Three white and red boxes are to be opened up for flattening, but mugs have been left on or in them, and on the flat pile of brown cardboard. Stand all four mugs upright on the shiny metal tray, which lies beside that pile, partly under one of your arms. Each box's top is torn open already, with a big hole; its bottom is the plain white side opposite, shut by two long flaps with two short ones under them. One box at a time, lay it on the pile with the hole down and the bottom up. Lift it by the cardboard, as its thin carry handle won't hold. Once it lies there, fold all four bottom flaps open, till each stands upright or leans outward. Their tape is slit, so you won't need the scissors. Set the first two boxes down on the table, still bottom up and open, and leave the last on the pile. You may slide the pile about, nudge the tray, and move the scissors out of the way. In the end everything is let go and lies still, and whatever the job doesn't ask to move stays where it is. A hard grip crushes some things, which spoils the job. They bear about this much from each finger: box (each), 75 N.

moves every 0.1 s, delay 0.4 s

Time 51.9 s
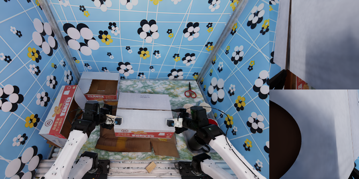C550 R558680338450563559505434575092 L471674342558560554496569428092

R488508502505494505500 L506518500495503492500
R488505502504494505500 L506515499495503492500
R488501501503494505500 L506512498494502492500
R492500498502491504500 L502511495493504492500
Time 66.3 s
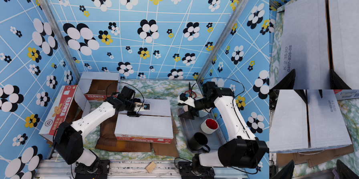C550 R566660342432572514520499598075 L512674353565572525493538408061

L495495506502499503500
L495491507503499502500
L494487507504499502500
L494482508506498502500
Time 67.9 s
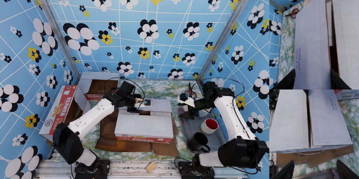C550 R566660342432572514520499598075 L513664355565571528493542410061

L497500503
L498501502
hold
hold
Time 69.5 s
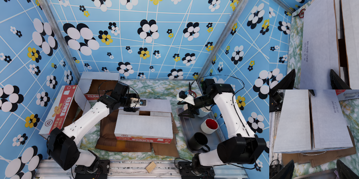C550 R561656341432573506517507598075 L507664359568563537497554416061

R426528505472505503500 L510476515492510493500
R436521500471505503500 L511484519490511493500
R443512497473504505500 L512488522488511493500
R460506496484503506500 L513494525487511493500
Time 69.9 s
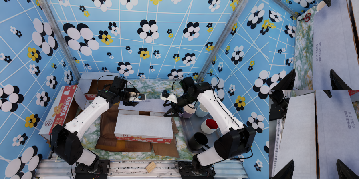C550 R538662342432573492512523597075 L508653367572558537497557418061

R474508494491502506500 L512499526486511493500
R484516489494501504500 L512507526486510494500
R490522485495501503500 L512513527486508496500
R494513479492500499500 L511516521488506497500
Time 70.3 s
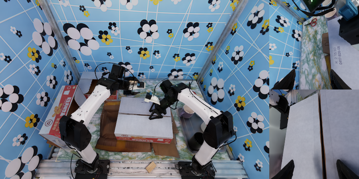C550 R521670340432569475514546588075 L509645380577554533497555417061

R498503475488499494500 L511516515490505498500
R499493477487499492500 L502506503496502502500
R501484480489500493500 L494495496503499506500
R499475489502502494500 L487487489506494507500
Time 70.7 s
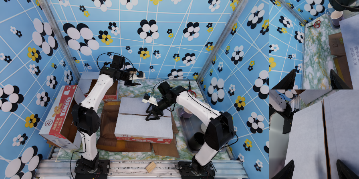C550 R519671338427564477512545589075 L510644394580553529497551414061

R497471494512502495500 L482480485507491508500
R495465491525503495492 L482476481503482503500
R494459489535504495492 L485477483499474497500
R493460484540505496485 L490494482490467492507
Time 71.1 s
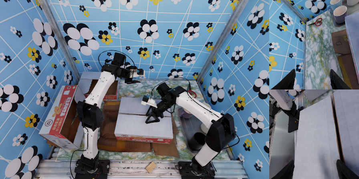C550 R518667332431566471513551585075 L508645397576556532496553415061

R493467483540506496489 L495503483485464488507
R494480483538508496484 L498512483481462485508
R493487484538510496490 L497516482479461484505
R493493485534509498489 L495518481479460484507
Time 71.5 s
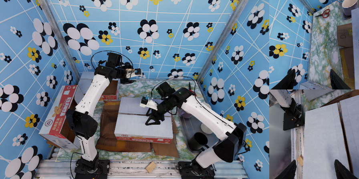C550 R517655324434575490512523596062 L500636391565556551514557419063

R493493486531508500494 L494518479479459484505
R492496488521505502495 L494519477479459485507
R491498486513501503500 L493520476479459485505
R491496495507502504500 L492524473479460486507
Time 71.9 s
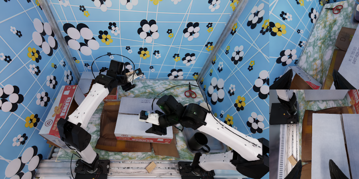C550 R516652311438577512509491599046 L498640385552559561544542421072

R492493502504503505500 L490527471479460488500
R492490506503504506500 L490528470479461489506
R492490506502504506500 L491528469480462491500
R492491506502503506500 L493529469482463494506
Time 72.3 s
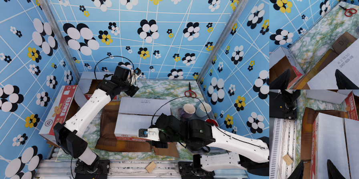C550 R516654301440576525504472596040 L497644377535565568579519441081

R492491505502503505500 L495529469484465496500
R493492504501502505500 L501530472488471501500
R495494503501502503500 L504533475491477506500
R497496501 L510537476495485514500
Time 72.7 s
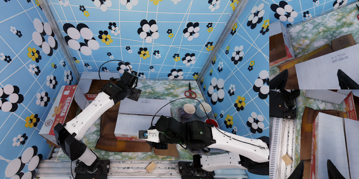C550 R515654302440575526505471595040 L495650368518574565595503470088

R498498501 L514537478499492520500
L517537479499498519500
L516535479497501517500
L507526485497500513500
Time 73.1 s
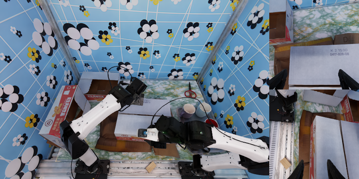C550 R514652303438573529508470595040 L498657361503579561600503491090

L500519490497499510500
L496514493498499508500
L495511494498499507500
L496511494498499506500
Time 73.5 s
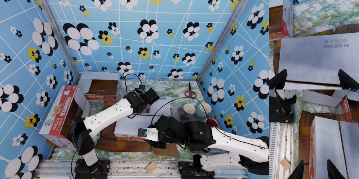C550 R514652303437572529509470595040 L505665355494579561598516490090

L496512494497499506500
L497511494497500506500
L498510495498500505500
L498506497499500503500
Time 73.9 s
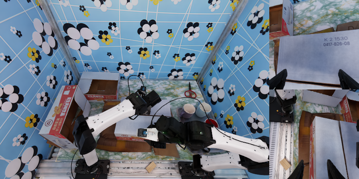C550 R513652303437572529509470595040 L505665355492579561598518491090

L499502499
hold
hold
hold
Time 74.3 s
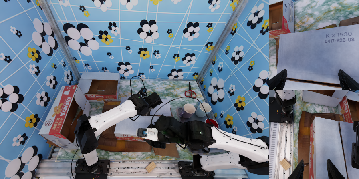C550 R513652303437572529509470595040 L504668354488579559597522490090

R511502501497498500500 L504497502501507500500
R520504502494497500500 L507496503502514500500
R540506506489494502508 L511492503504527501500
R555509505486491503508 L514484502505537500500
R561511506485490503510 L516476499506544498492
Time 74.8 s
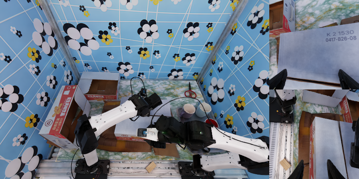C550 R513652303437572529509470595040 L504668354487579560597523490090

R557510503485488504506 L516473500507547497492
R548512507486489504510 L515477498506549497491
R543513511486489505508 L516480495506550498495
R530510521488492505513 L516481493506550498493
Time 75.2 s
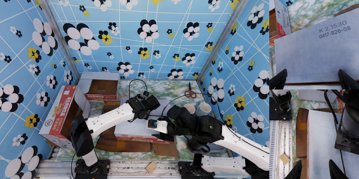C550 R527651311436572526514478596048 L505670353496579562591529469089

R520504532491495505510 L517481491506551498495
R509501531493497505511 L516480489506551497493
R505500528494499504506 L515480488506551496495
R501498512496499504500 L513480485506551495493
